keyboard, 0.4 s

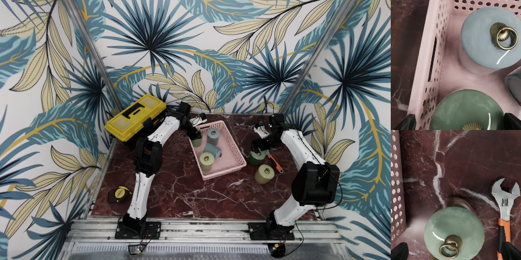R 367 751 471, -8 96 25, 95 0 31, 89. L 21 779 597, 53 81 25, 42 1 -91, 88. Camera 880, 1 79 62, 100 -2 0

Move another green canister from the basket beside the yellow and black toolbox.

R> d1 r1 L> r1
